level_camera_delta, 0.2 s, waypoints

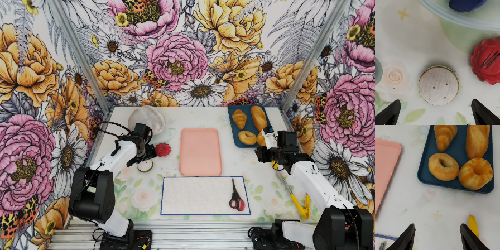R 346 746 472, -11 75 66, 99 0 17, 59. L -230 800 466, -14 94 30, 92 1 39, 92. Camera 886, -1 76 65, 100 1 0

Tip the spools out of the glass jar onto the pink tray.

R500500500500500500501 L480460487515485513501
